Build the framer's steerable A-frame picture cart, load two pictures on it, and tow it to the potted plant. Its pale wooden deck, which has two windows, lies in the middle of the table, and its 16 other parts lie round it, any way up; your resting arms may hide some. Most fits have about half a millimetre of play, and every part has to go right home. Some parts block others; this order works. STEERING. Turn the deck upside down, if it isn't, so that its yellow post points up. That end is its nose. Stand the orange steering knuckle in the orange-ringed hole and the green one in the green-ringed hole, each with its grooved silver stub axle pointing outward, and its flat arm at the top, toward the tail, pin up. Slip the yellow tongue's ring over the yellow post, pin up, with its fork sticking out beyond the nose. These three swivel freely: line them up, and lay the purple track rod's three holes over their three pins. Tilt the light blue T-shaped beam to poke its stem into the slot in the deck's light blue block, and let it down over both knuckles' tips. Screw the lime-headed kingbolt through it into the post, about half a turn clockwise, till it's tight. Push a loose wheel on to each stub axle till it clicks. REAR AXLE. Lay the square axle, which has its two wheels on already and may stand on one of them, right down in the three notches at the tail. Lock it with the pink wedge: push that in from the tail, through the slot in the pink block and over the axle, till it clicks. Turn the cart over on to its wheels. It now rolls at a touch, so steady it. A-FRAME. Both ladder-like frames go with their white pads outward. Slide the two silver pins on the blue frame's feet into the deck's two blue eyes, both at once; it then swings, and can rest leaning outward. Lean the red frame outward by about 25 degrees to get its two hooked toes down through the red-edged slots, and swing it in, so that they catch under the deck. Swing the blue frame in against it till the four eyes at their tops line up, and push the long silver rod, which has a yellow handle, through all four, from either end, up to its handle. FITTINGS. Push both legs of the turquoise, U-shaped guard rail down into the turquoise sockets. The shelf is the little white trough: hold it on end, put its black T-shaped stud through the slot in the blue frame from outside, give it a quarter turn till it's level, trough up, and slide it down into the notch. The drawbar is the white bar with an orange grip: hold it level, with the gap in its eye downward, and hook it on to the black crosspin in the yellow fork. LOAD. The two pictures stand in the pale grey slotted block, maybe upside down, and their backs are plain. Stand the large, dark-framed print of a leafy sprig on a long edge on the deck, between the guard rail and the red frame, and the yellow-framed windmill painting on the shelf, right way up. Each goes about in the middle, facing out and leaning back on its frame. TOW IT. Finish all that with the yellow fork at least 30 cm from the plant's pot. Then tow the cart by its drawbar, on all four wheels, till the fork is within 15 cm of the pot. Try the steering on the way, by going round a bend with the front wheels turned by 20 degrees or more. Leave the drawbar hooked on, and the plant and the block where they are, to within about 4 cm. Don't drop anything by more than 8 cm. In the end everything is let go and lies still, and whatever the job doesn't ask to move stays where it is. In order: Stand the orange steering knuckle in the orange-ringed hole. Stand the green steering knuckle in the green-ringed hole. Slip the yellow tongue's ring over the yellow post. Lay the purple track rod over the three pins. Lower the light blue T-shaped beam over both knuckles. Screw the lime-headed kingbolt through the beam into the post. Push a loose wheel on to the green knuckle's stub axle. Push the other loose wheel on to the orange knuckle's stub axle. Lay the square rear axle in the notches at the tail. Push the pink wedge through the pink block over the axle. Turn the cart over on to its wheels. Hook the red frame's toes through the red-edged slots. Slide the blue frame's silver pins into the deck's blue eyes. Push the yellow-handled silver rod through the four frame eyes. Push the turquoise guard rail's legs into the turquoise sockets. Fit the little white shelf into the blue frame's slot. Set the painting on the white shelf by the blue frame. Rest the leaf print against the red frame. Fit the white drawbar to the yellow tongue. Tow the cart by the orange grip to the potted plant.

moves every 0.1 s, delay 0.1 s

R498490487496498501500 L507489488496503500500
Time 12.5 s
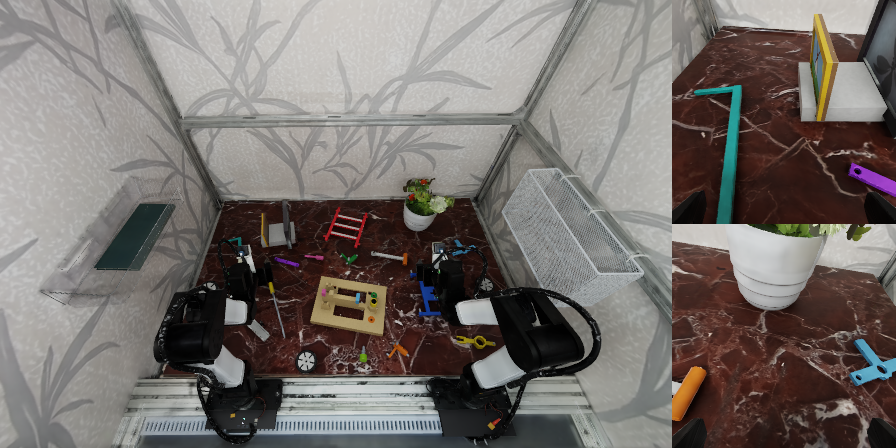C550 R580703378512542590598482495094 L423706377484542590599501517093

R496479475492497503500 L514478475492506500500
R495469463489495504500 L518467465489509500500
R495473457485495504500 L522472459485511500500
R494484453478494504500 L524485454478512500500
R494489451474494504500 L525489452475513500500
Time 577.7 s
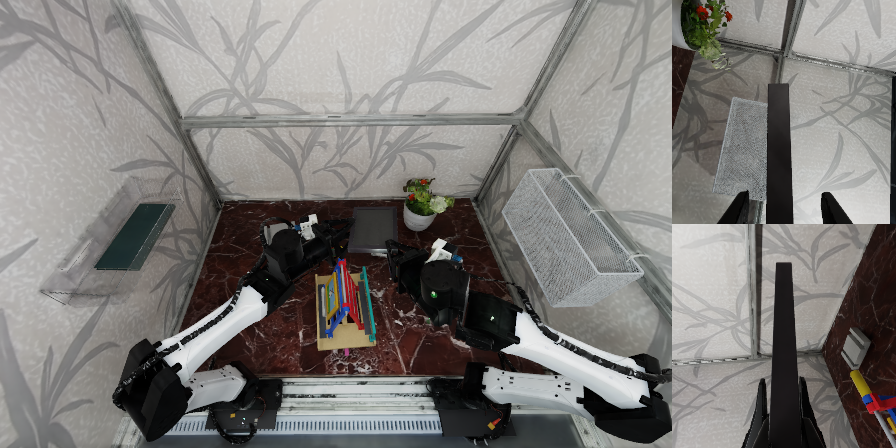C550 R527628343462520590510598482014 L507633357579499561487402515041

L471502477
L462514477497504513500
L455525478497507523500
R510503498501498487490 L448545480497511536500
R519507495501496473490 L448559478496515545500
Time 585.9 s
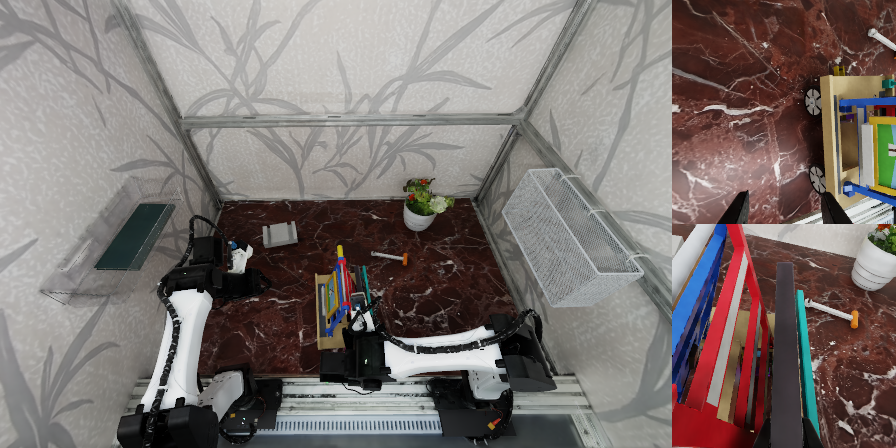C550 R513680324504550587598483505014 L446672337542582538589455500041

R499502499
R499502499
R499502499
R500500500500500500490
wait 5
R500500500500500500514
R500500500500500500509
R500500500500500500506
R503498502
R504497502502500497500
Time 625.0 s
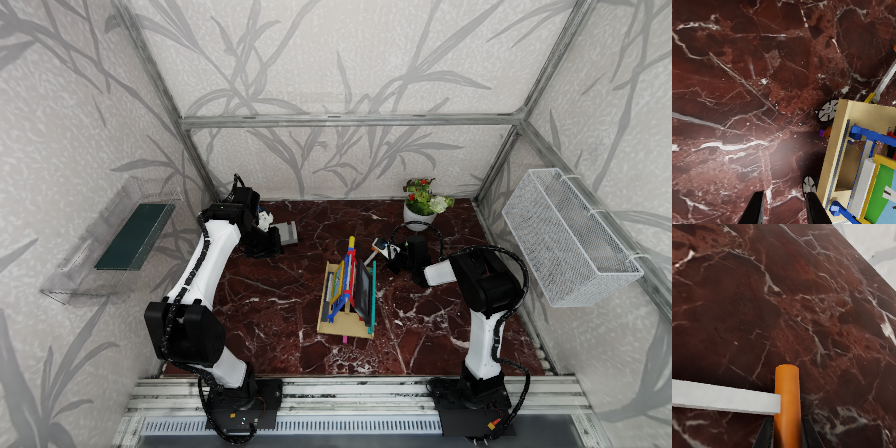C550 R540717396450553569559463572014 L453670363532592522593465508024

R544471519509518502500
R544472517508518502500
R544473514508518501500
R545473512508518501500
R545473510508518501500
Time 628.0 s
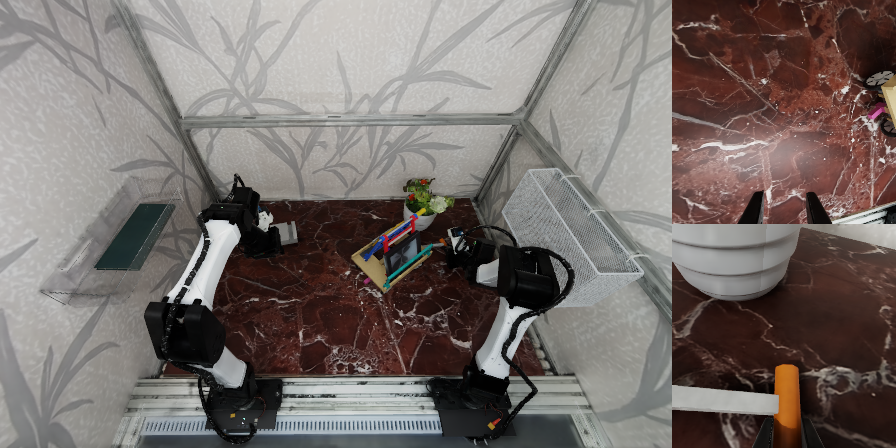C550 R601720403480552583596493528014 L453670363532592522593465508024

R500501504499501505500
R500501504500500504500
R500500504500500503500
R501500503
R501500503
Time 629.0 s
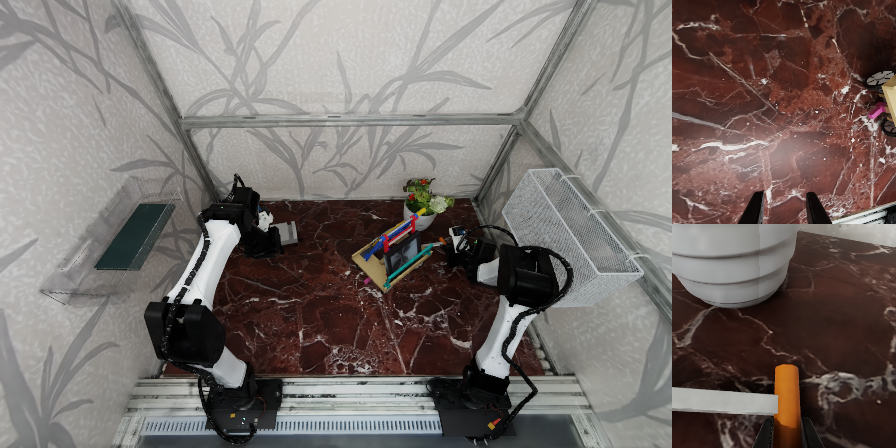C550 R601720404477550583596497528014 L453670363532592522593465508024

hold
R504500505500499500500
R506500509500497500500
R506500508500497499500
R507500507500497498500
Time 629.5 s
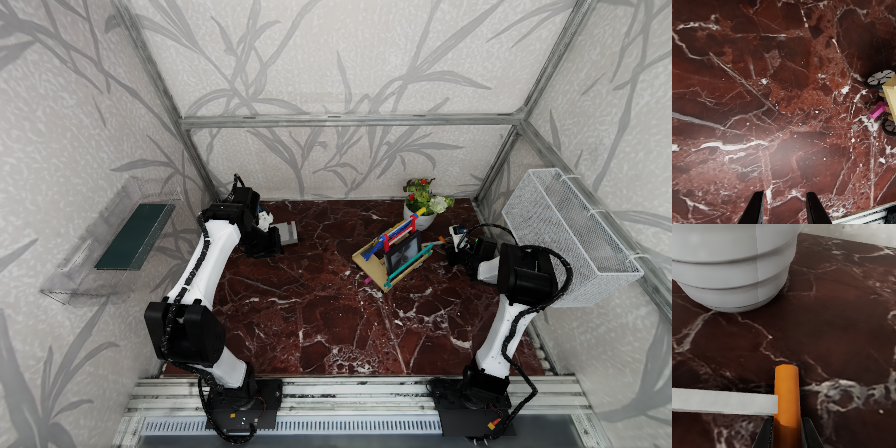C550 R601720406474550582595499531014 L453670363532592522593465508024

R507500506500496498500
R507500508500496498500
R507500507500496498500
R506500506500496498500
R505500506501496498500
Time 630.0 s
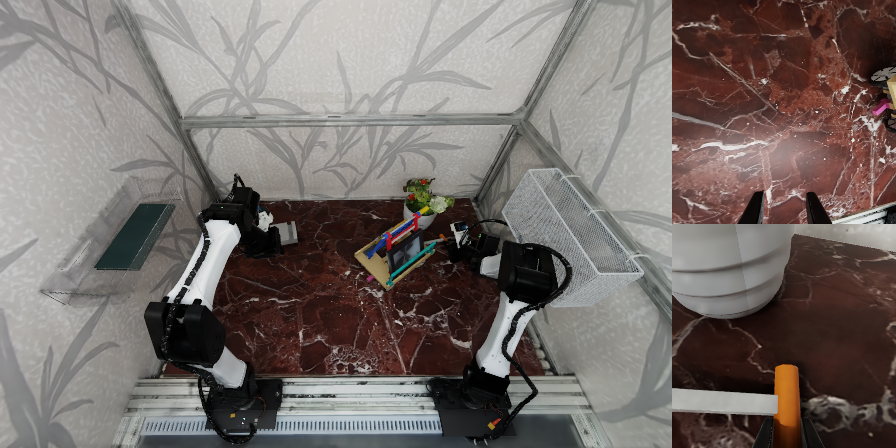C550 R603720409470551581594500535014 L453670363532592522593465508024

R504500504501497497500
R504500502501498497500
R503500500
R503500500
R502500500
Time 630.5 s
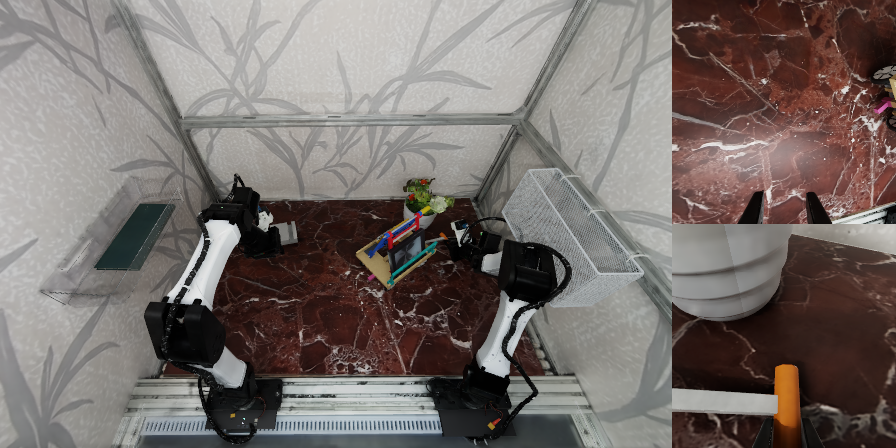C550 R604720410469551580593499537014 L453670363532592522593465508024

R502500500
R502500500
R502500500
R502500500
hold
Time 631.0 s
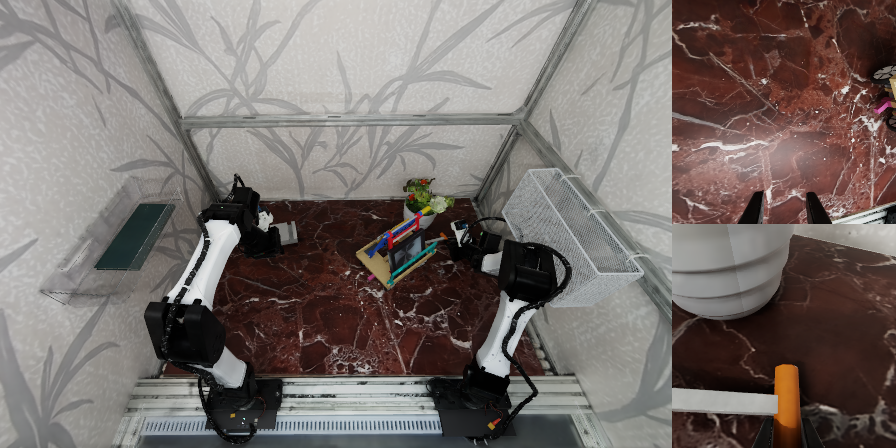C550 R604720410469551580593497538014 L453670363532592522593465508024

hold
hold
R501500500500501500515
R501500500500501500515
R500500500500501500511
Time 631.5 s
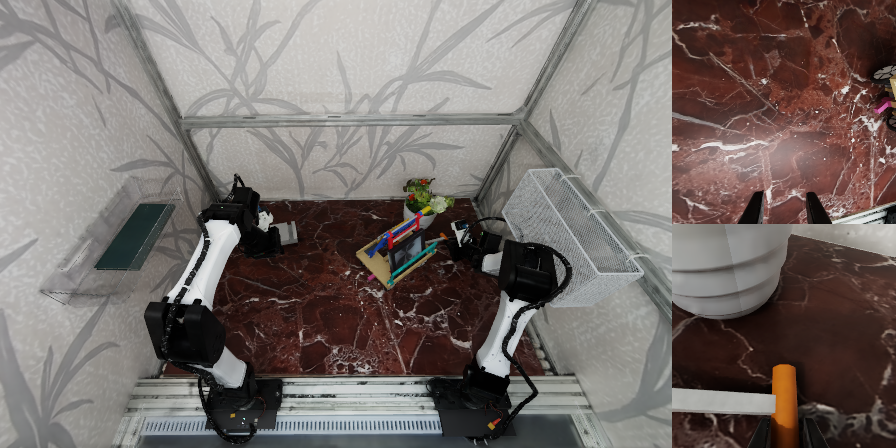C550 R605720410470551581593497537028 L453670363532592522593465508024

R497501499
R496501499
R497501499
R498500498
R500499497
R502492493500504501500
R504486488499508501500
R500474478499514501500
R498462472499518501500
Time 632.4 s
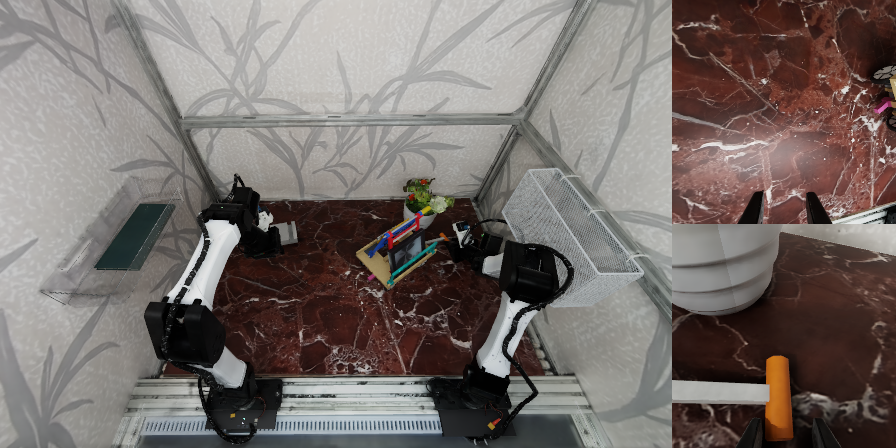C550 R606720406475553581595498531029 L453670363532592522593465508024

R491447469502522500500
R484435471505523499500
R489446483506517499500
R498464494506512500500
R506484501503508501500
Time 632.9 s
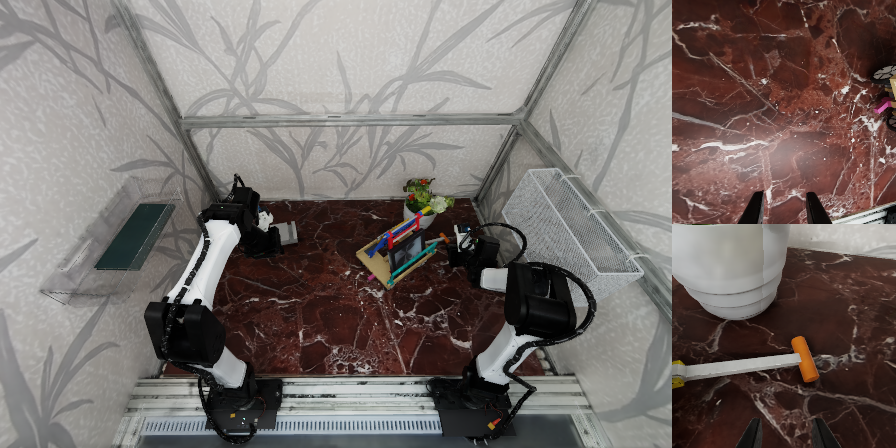C550 R600704396492552585599496511029 L453670363532592522593465508024

R505493500501505501500
R502491501502502501500
R501490502503501501500
R500490502503500501500
R500490502503500500500
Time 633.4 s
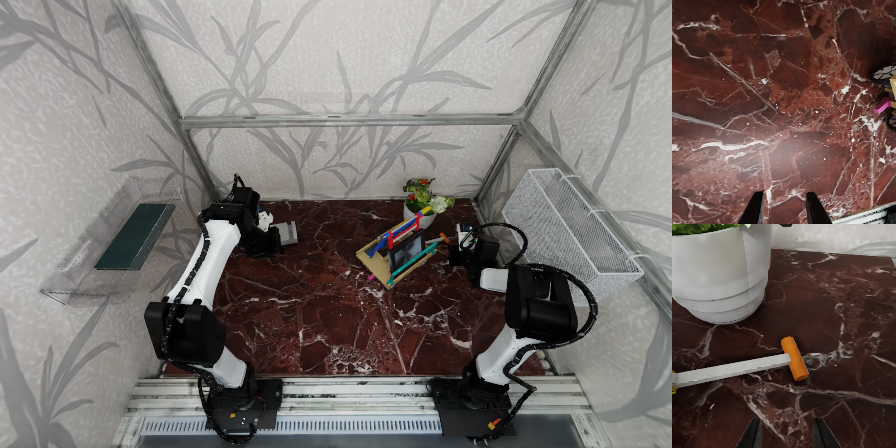C550 R601705395496554584600497506029 L453670363532592522593465508024

R499490502503499500500
R499491502503499499500
R500493502
R499496501
R499498501
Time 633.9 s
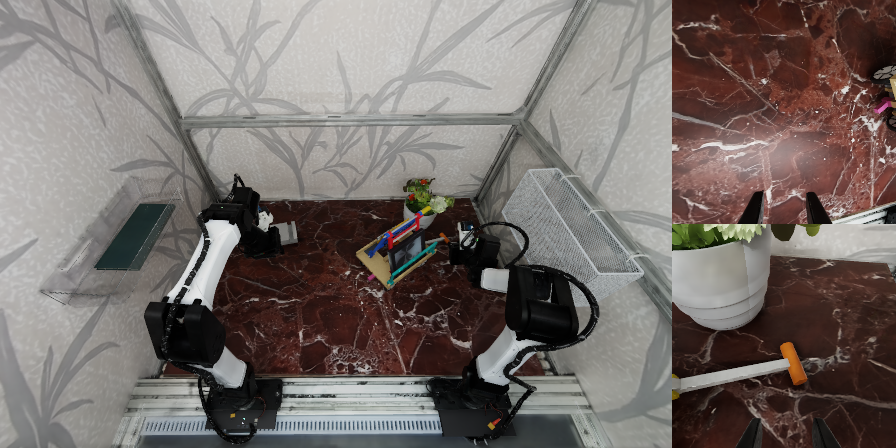C550 R601703396496552585600497506029 L453670363532592522593465508024

R499498501
hold
hold
hold
hold
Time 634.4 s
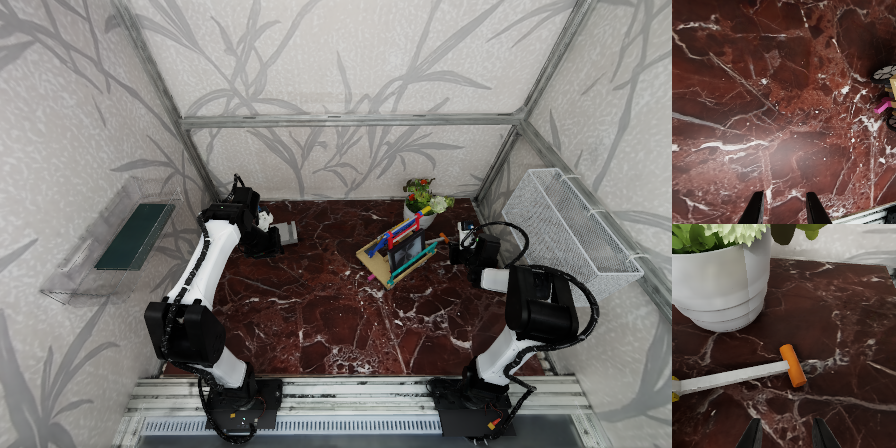C550 R601703396496552586600497506029 L453670363532592522593465508024

hold
hold
hold
hold
hold
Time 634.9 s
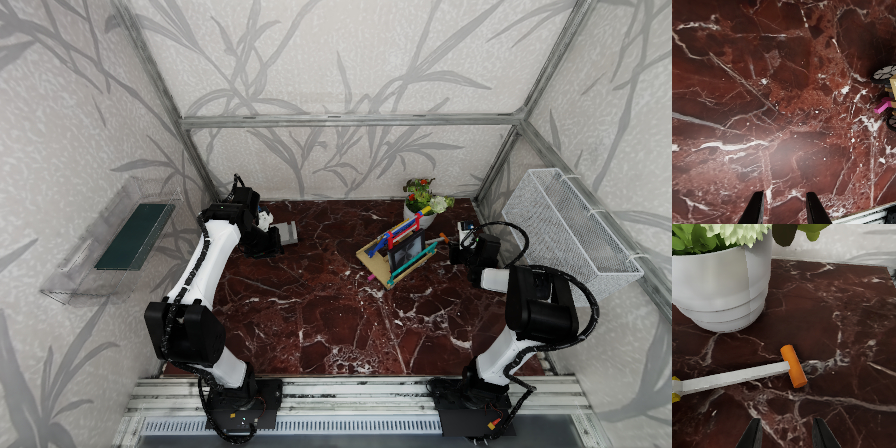C550 R601703396496552586600497506029 L453670363532592522593465508024

hold
hold
hold
hold
hold
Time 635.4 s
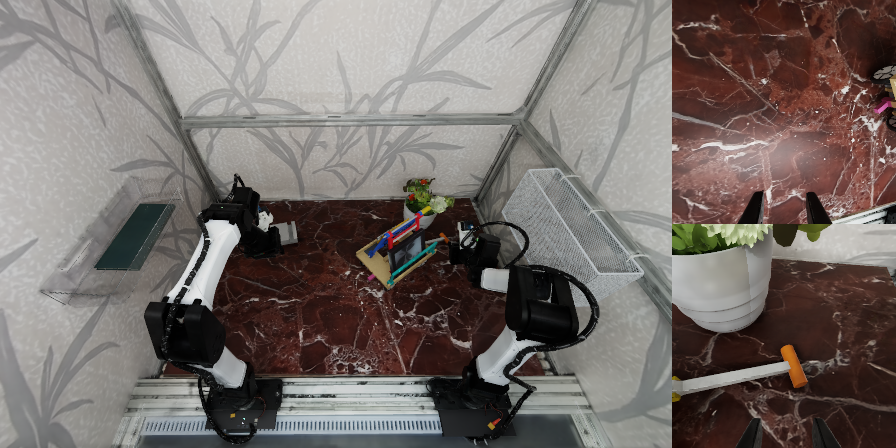C550 R601703396496552586600497507029 L453670363532592522593465508024

done
